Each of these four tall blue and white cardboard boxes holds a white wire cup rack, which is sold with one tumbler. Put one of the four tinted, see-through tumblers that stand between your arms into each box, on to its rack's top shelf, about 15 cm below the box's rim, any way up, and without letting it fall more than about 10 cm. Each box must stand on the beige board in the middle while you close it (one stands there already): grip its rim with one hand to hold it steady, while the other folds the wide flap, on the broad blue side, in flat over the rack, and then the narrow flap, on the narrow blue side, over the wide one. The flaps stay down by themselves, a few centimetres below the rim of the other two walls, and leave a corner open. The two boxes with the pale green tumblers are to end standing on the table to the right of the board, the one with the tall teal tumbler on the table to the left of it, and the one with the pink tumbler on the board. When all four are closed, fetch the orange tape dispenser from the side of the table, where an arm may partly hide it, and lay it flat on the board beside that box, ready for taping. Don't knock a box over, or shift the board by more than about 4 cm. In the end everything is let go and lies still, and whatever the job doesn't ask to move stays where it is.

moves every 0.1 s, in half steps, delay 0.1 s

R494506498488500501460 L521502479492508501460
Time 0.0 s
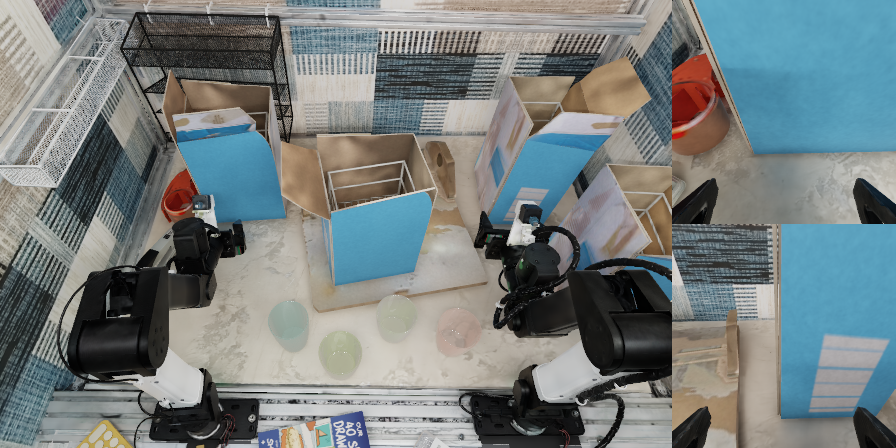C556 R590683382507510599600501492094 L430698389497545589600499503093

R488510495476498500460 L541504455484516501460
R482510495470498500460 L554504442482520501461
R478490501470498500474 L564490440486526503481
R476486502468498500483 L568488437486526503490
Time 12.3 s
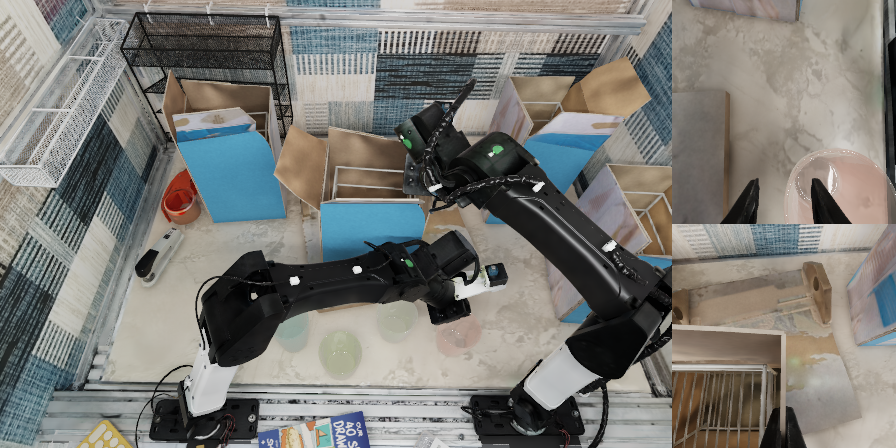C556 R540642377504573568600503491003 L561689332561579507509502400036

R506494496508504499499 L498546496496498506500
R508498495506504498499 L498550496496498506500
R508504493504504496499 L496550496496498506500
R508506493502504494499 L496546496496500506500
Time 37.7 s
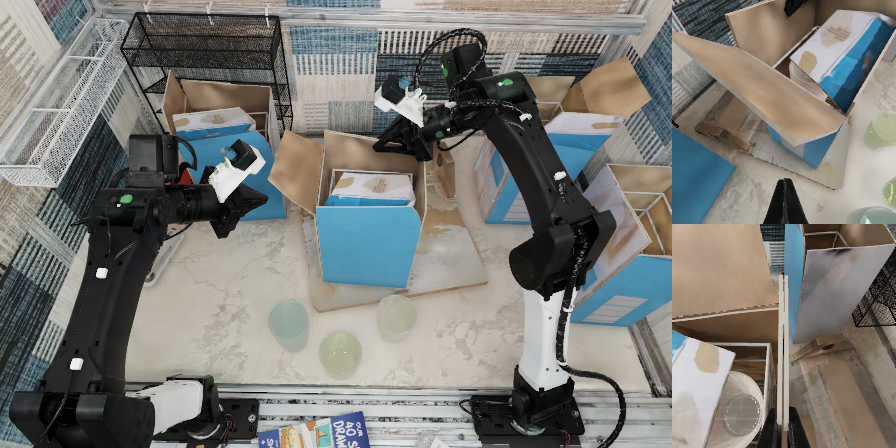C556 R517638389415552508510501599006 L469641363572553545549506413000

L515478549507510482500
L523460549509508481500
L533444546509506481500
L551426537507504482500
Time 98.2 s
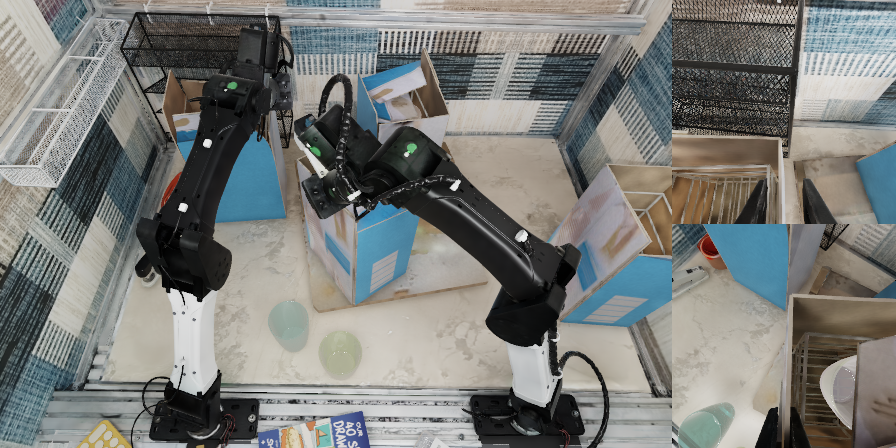C556 R491638364462577551581501558007 L466634428496557582600502504025

R511456509512506505495
R513432507517510509495
R520428499515512509495
R527446488510516505495
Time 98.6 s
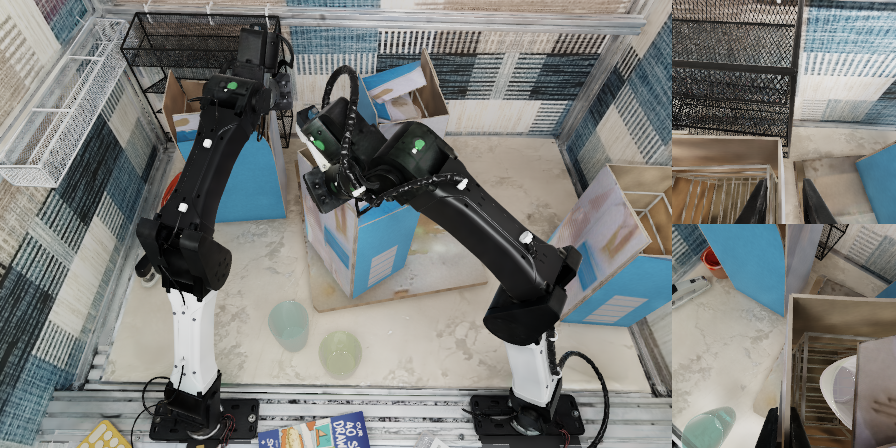C556 R492632365460573555582502557007 L466634428496557582600502504025

R542472475504520500495
R552482464500522496495
R574476465500524498495
R598460471504526502495
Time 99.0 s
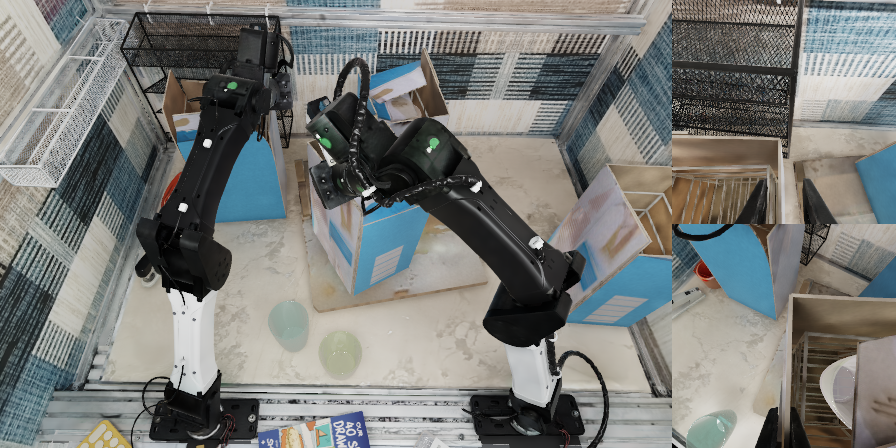C556 R496629363465573559587501550007 L466634428496557582600502504025

R595458482506524504495
R598460494508526503495
R599472509508528501495
R585488514506524498495 L500496500
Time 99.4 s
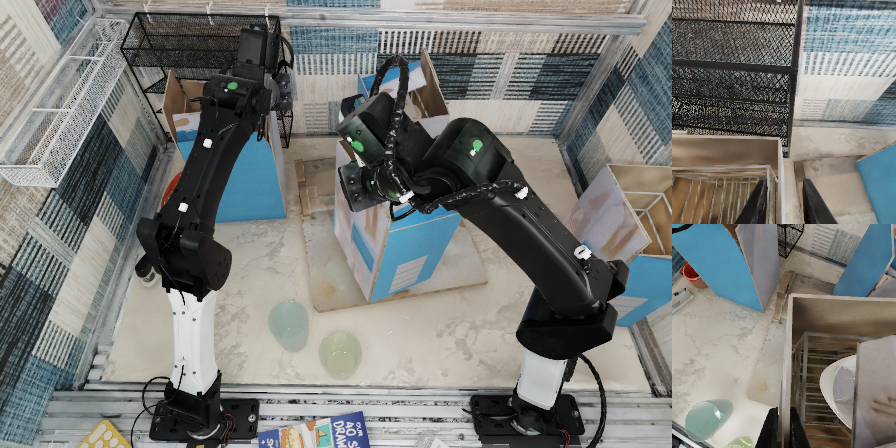C556 R510625360471573562592503540007 L466635428496557582600502504025

R587490518506524498495 L500496500
R589486518506524500495 L500496498
R581486517506522502495 L500496498
R586482520508522501495 L500496500
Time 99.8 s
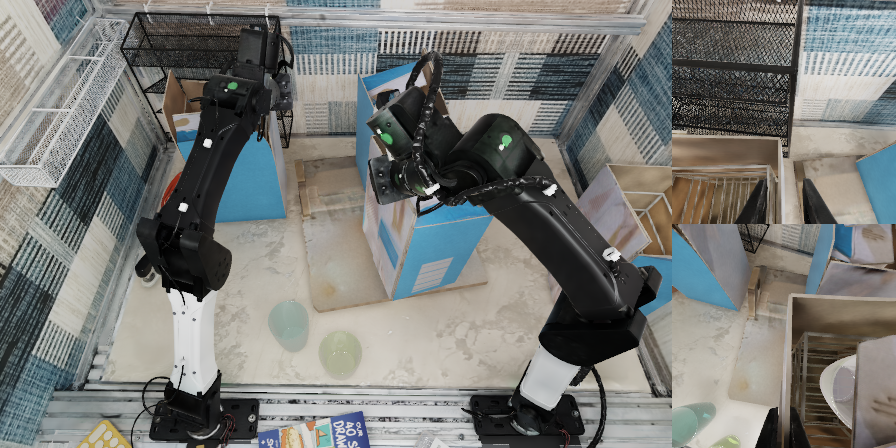C556 R521625363479574564595501530007 L466635428496557582600502504025

R588482522508522501495 L500496500
R576486521508520501495 L500496498
R578486523508520499495 L500496500
R578486525508518499495 L500496500
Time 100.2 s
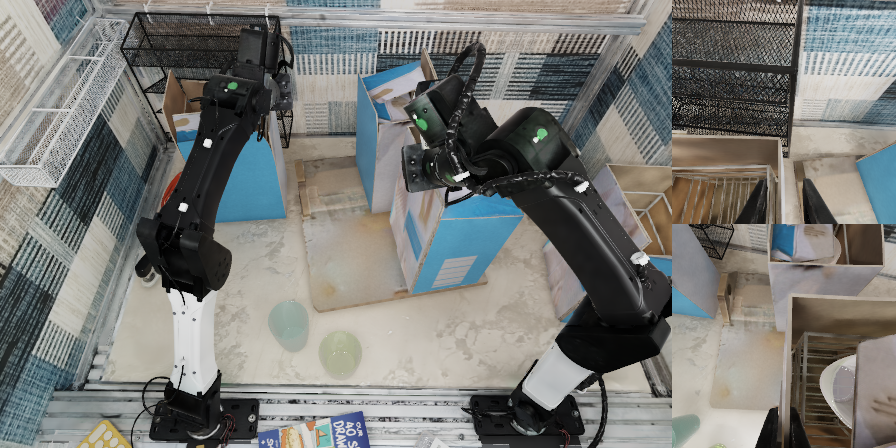C556 R533625366486574566598501519007 L466635428496557582600502504025

R570486523508516499495 L500496500
R574486525508516499495 L500496500
R572486525508514499495 L500496500
R564486522506510500495
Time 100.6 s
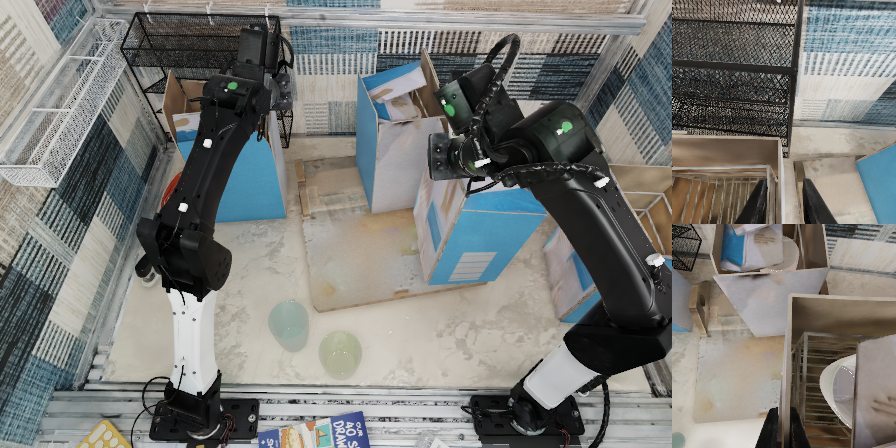C556 R547624372495573568600501506007 L466634428496557582600501504025

R566488526506512500495
R566488528506510500495
R558486524506508500495 L500504498
R562486530506508500495 L500506500
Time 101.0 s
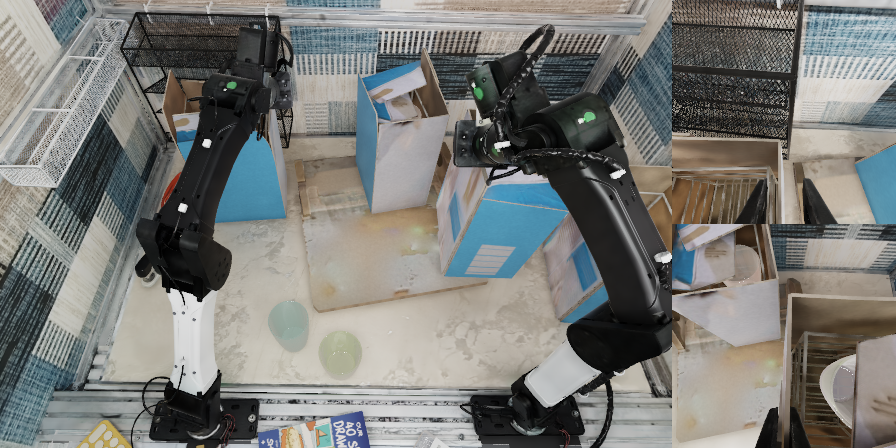C556 R557624376502573568600501496007 L466633429496556583600501504025

R560486534506508498495 L500506500
R550484535506506500495 L500506500
R549484547508506497495 L500506500
R546490557506504498495 L500506498
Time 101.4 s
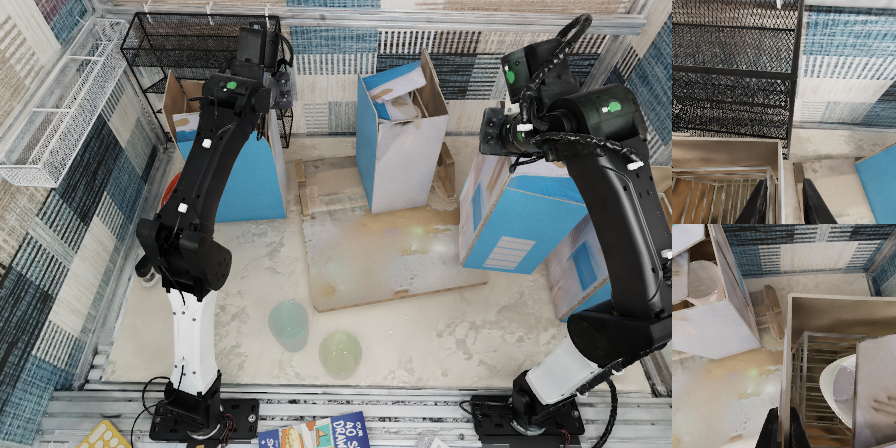C556 R569623381508573568599501488007 L466633429496556583600501504025

R540494553 L500504498
R532492566506498498495 L500504500
R525488575508496497495 L500504500
R514486565508494499495 L500504500
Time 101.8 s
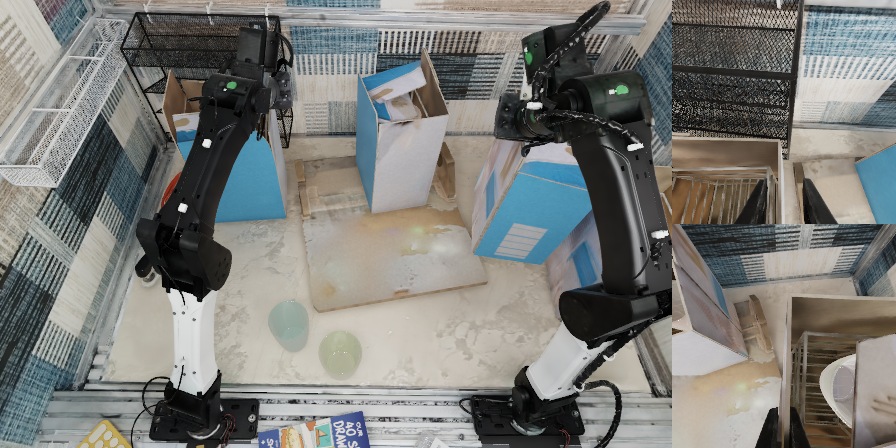C556 R577623389512573568598500483007 L466633428496556583600501504025

R509492572510488497495
R503492576512482497495
R498488566512482497495
R497490572516476497495
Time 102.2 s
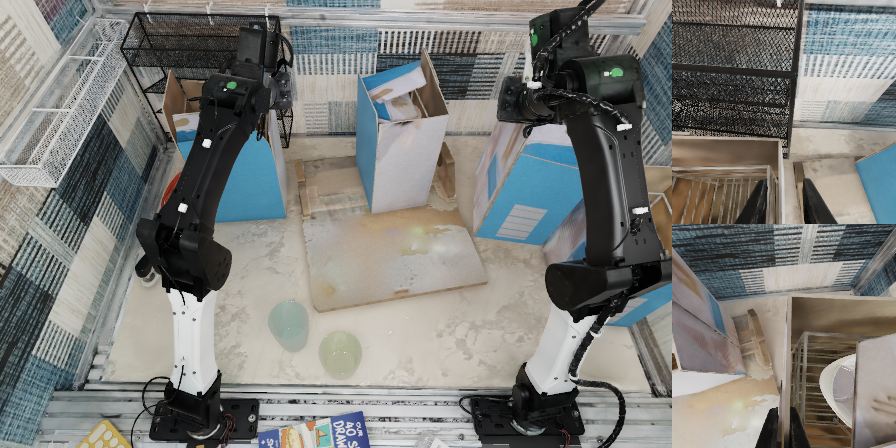C556 R580623400510572569599500485007 L466634428496556582600501504025

R495494573516470497495
R505500572514464495495
R513506573514460493495
R529512568512462493495
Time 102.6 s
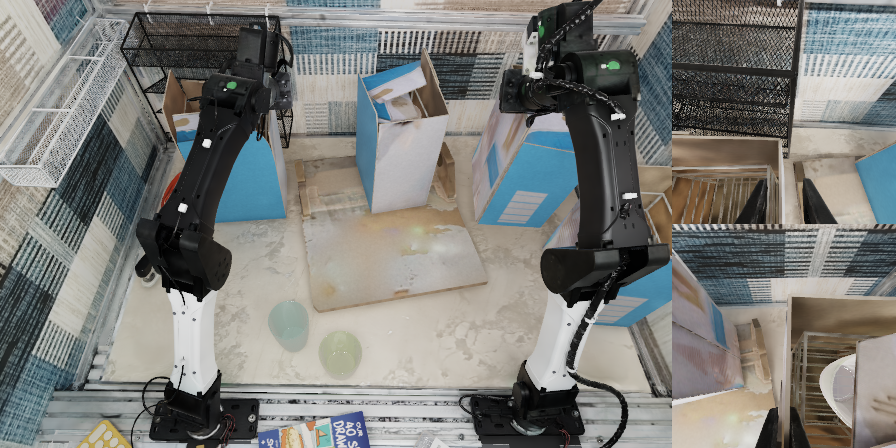C556 R583627410503571571600500496007 L466634428496557582600501504025

R538514560512462493495
R534512554512468493495 L500506498
R526512552512472495495 L500510496496500500500
R507512544512478497495 L498522498492500501500
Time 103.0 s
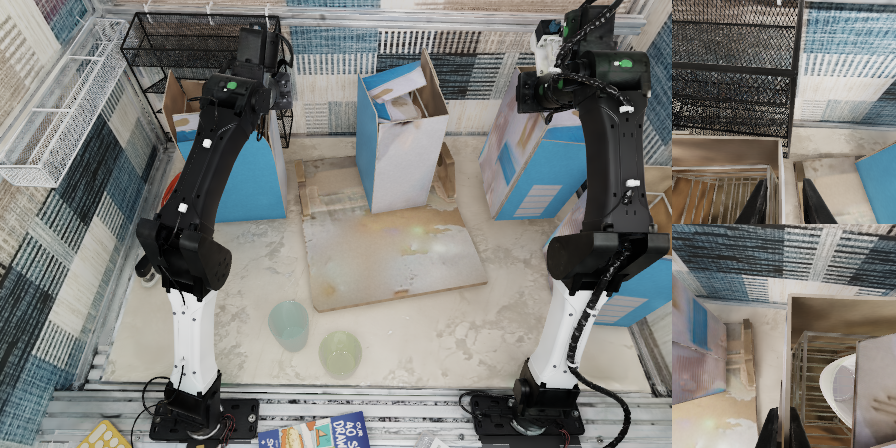C556 R591632415498572569600498505007 L466635428496557582600502504025

R495512538510482499495 L498526500490498499500
R486510529508484499495 L498536502488498497500
R485508523506488502495 L498546506486498497500
R489508521506490502495 L498548506486498499500
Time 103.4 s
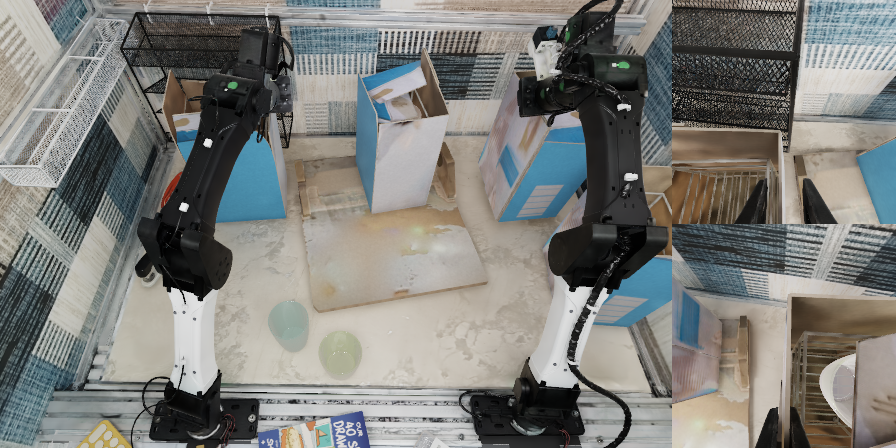C556 R592636418494573568599498510007 L466637428496560580600501504025

R491516519502492502495 L498544506486500499500
R491518517500492502495 L498534506490500499500
R491514515500492502495 L498526504492500499500
R491516511500492502495 L496524504492498499500
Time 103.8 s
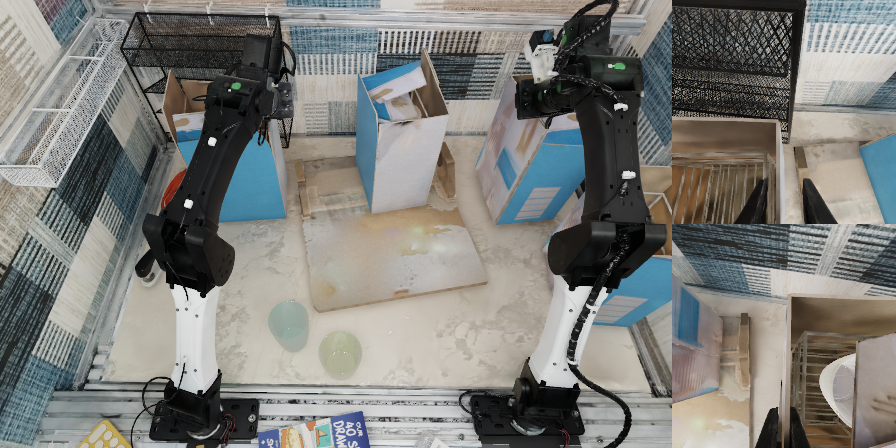C556 R592639418494575566599499511007 L466642428496565576600502504025

R490514507498494502495 L498526506492498501500
R490514505498494502495 L498528506492498501500
R490512505500494504495 L498528504492500501500
R490508507500494504495 L496522504494500500500
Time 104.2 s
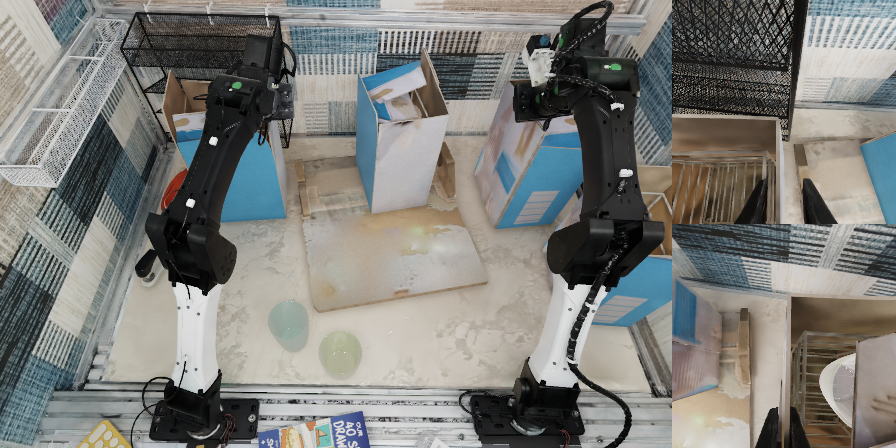C556 R592642418493576564599499511007 L466644428496567574600502504025

R490506507502494504495 L496518504
R491496509504494502495 L496516506
R491496509504494502495 L496516506
R491496509504494502495 L498516506
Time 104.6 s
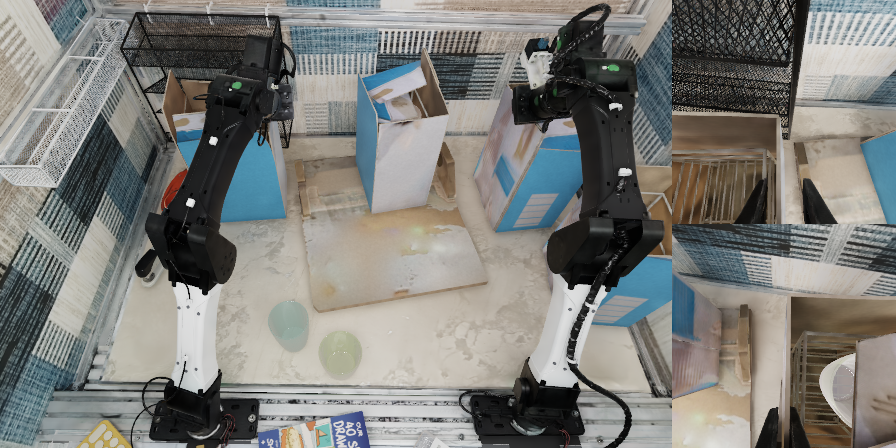C556 R592643418493577563599500511007 L466644428496567574600501504025

R491494509504494502495 L498514504
R493496509504494502495 L498508502
R493494509504494502495
R494496506504496502495
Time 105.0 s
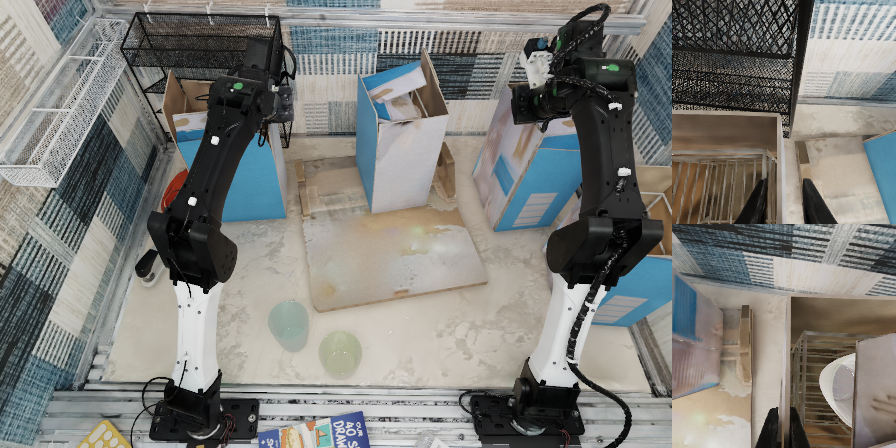C556 R591643418492577563599500512007 L466646428496568573600502504025

R496496506
R498496504
R500496504
R500496504
R500496504
R500496504
R500496504
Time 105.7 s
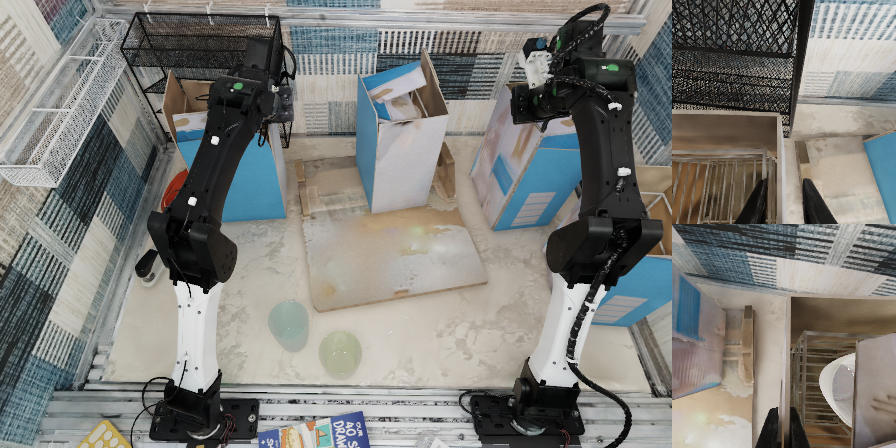C556 R591643419491577563599501514007 L466646428496568573600502504025

R500496504
R500496504 L500496500
R500496504 L500494500
R500496504 L500494502
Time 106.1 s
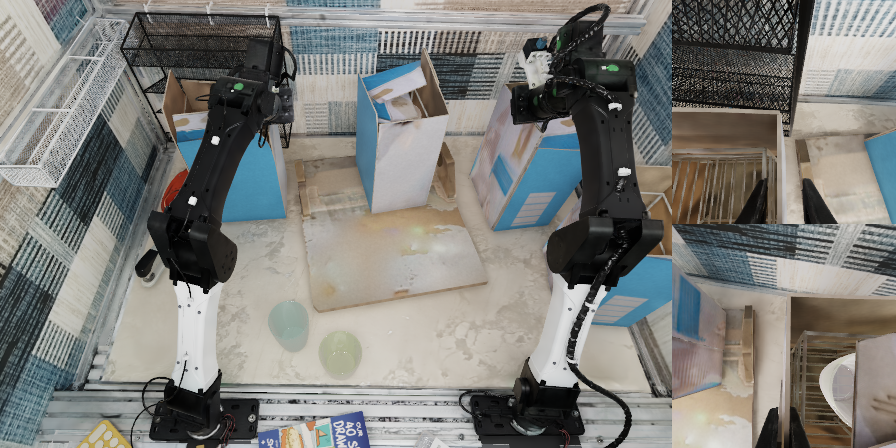C556 R591643419491577563599501514006 L466647428496569572600502504025

R500496504 L500490500
R500496504 L500490502
R500496504 L500492502
R500496504 L500492502
R500496504 L500492500
R500496498502500500521 L500492500502500498475
R499496492502500500521 L500492500502500498475
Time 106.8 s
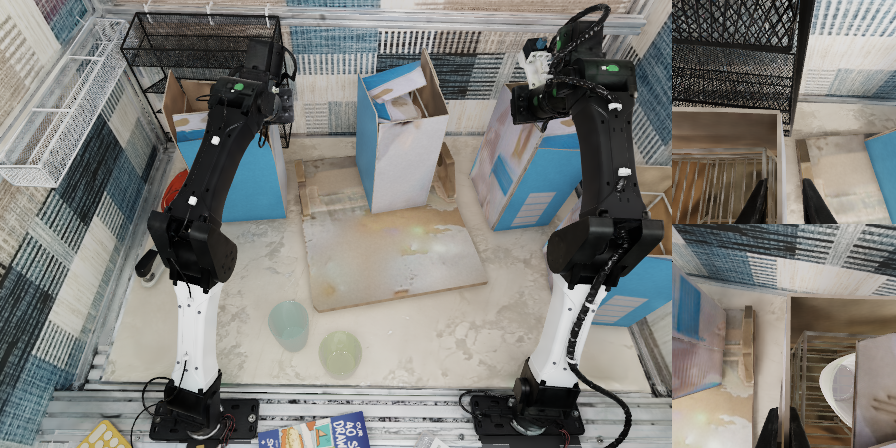C556 R591643419490576564599501514008 L466647428496569572600502504017

R499500490500500500516 L500494500502500500490
R500516466486504503500
R499526458480504503500 L500496502
R499534454474506504500 L498494504502498502500
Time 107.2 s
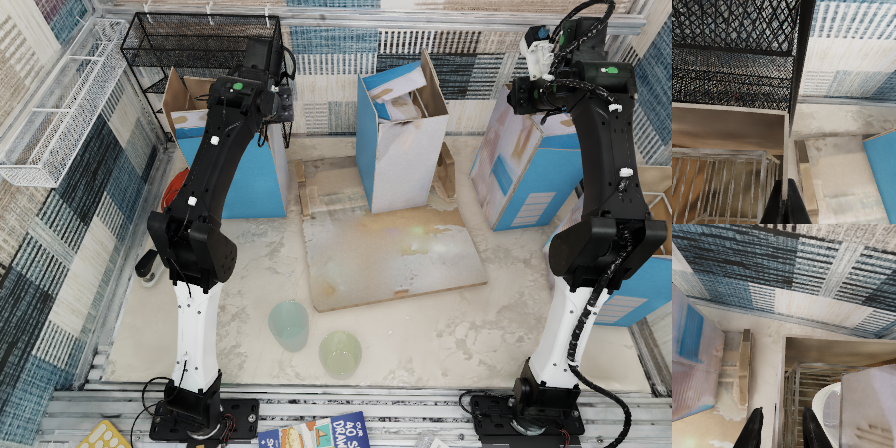C556 R591638424490568573599497516026 L466646428496568573600501504003

R499538450472506504500 L496484502506498504497
R499538450470506504500 L492480501506498506497
R499538450470506504500 L487464493508496505497
R499538452472506504500 L485442487512496505497
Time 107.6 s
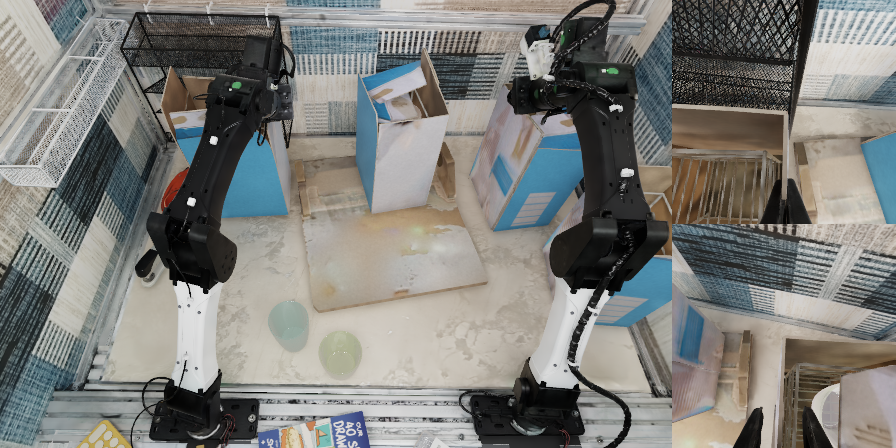C556 R591638424490568572599497516026 L466645428497567574600501504003

R499532458476506504500 L484428471512494505497
R500526464480504503500 L483418455512494505497
R498524470482502501500 L486424437510492505497
R498524476484500501500 L489424421508492503497
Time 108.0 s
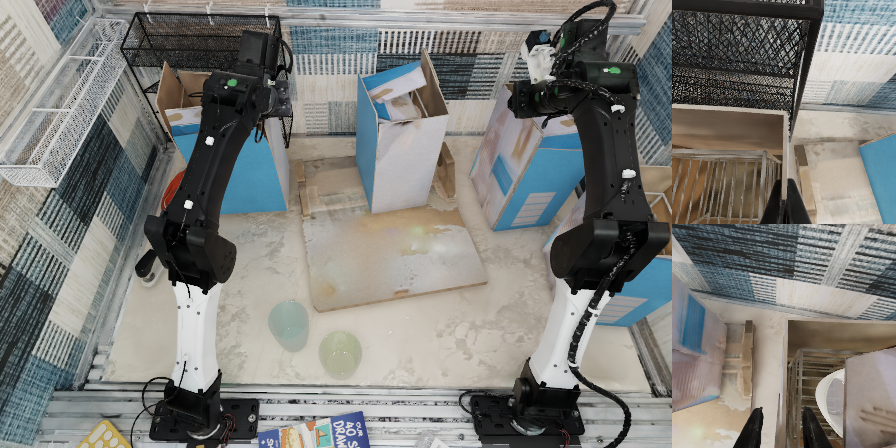C556 R590640420490572569599500515026 L465640427496565575600500505003

R499520484488500501500 L492432410506494504497
R499512492494500500500 L502442410506498504497
R500506498 L506460405504500506497
R498504502 L506472405502502506497
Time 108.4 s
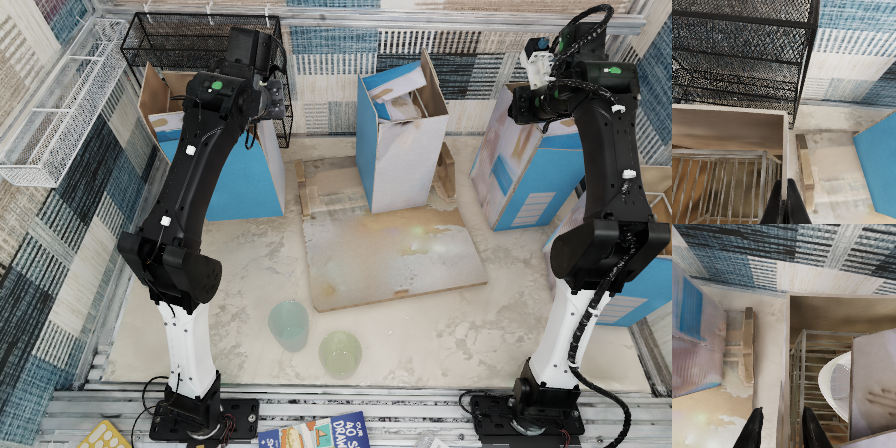C556 R591642418491576565599501514026 L464632414495565576600500506003

R498504502 L506472407504504506497
R498502502 L506470409508506505497
R498502502 L501472432508504503497
R498502502 L505474431508506503497
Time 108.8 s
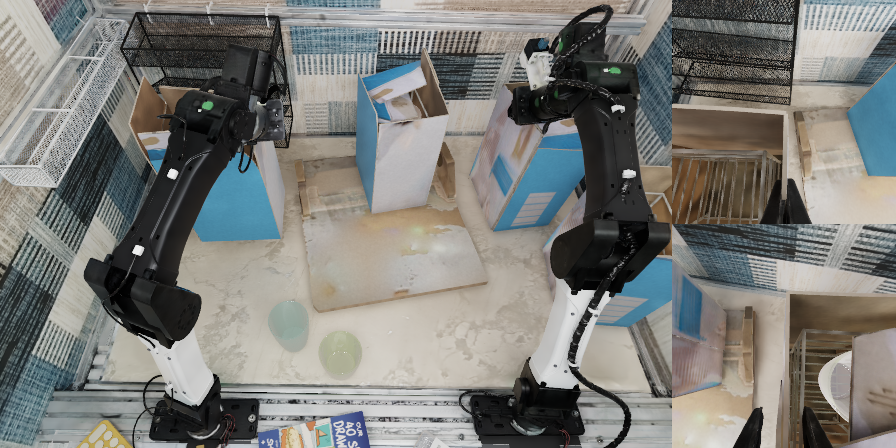C556 R591643417491576564599501514026 L465630399498567575600501502003

R498504500498500500500 L509478429508508503497
L512488435504510506497
R500478498506498502500 L523484430506514506497
R502458498510498501500 L532482432506516506497
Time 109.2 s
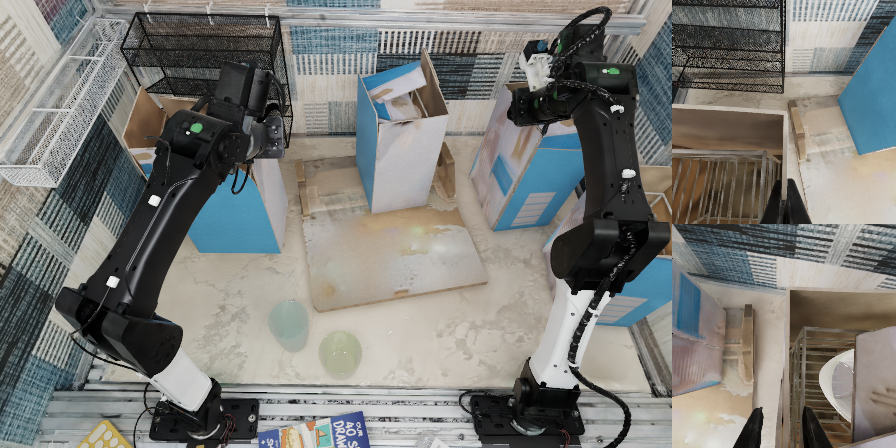C556 R591643417491576564599501514026 L467628389502566575600500497003

R500454498512498501500 L530492440504514506497
R500438494516498503500 L540492443504516506497
R499440492518496503500 L546494445504518506497
R499446492516496503500 L543498453504516506497
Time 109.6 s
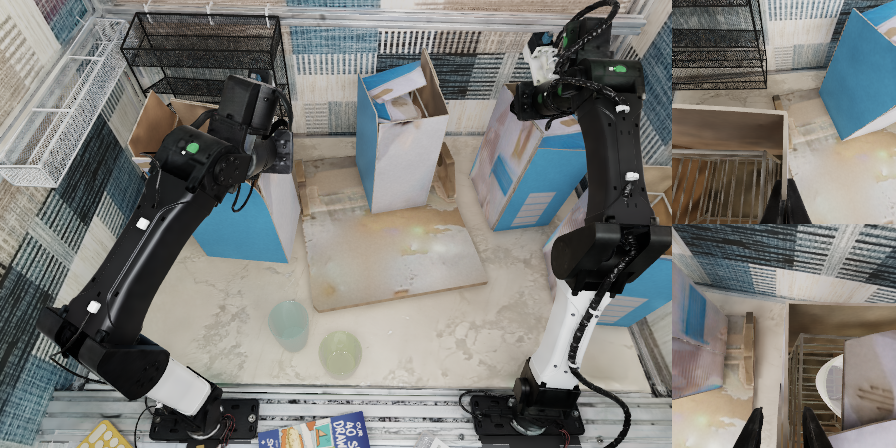C556 R591638417491573567599500514026 L474627379510564576599500487003

R497436484520494503500 L549498453504518506497
R493434478522492505500 L553496454504518506497
R491444481520492505500 L550494461504518506497
R482454465518488503500 L552494461504518504497
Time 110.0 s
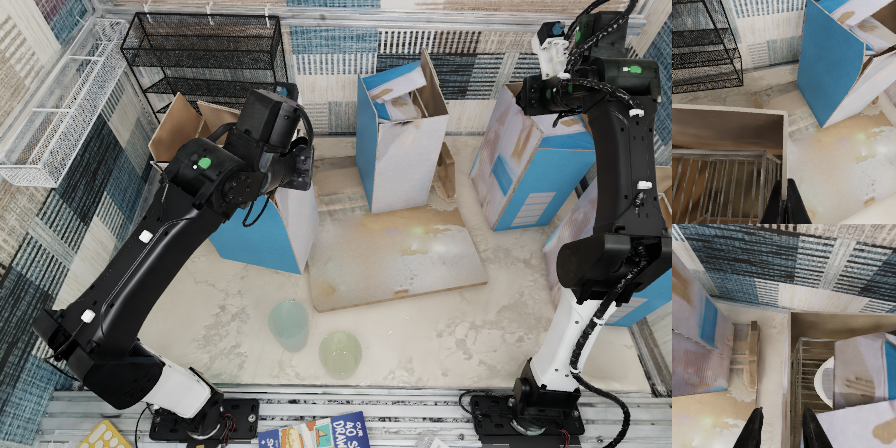C556 R590630414489568573599500515026 L484627372519564574597500475003

R473464452516486503500 L550494463504520504497
R468472444514484503500 L553494460504520504497
R462470440516484503500 L555494460506524504497
R456474439516482501500 L558492462506526504498
